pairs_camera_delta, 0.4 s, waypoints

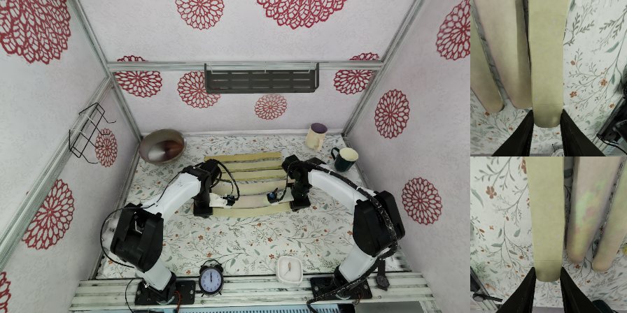R 236 196 884, 0 65 76, -9 -76 64, 35. L -116 217 860, 1 64 77, 8 76 -64, 35. Camera 892, 0 -63 -77

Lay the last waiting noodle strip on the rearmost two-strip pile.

R: position x=+1 y=-3 z=-4 rotation rx=+0.3 ry=-0.2 rz=+0.2 grip=-10 | L: position x=-5 y=+3 z=-1 rotation rx=-0.3 ry=-1.0 rz=+1.0 grip=-11
